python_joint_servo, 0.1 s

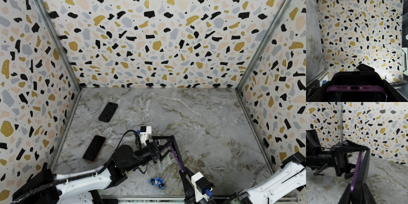R joints 117 56 38 -6 87 20, 60 -55 290, 88 48 0, 48 -88 8, 18. L joints -55 66 22 50 11 -90, 178 -15 271, 39 -91 12, -7 10 99, 74. Camera -138 62 889, 65 -1 -76, 0 -100 1
right.servo_j([2.040, 0.970, 0.656, -0.107, 1.524, 0.355])
right.gripper.move(0.018)
left.servo_j([-0.962, 1.146, 0.389, 0.868, 0.194, -1.571])
left.gripper.move(0.074)

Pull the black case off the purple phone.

right.servo_j([2.040, 0.964, 0.641, -0.071, 1.535, 0.374])
right.gripper.move(0.017)
left.servo_j([-0.961, 1.105, 0.427, 0.733, 0.203, -1.565])
left.gripper.move(0.064)
